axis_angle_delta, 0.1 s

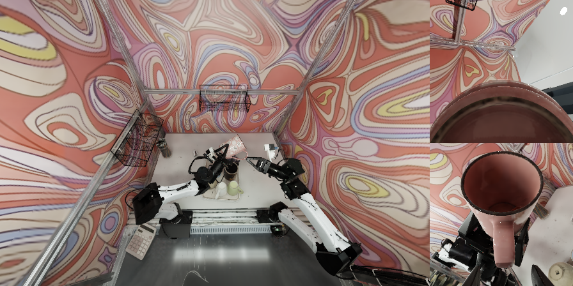R 201 -111 377, 43 90 5, 58 -24 -78, 47. L 254 -14 391, 70 -58 41, -15 45 88, 87. Camera -121 71 903, 63 -1 -77, -1 -100 1

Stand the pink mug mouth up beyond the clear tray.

right position: 1.2 1.0 0.7; rotation: 0.29 -0.80 -0.52 3.0; gripper: 4.6
left position: 0.1 0.1 0.0; rotation: 0.10 0.60 0.79 0.3; gripper: 4.5
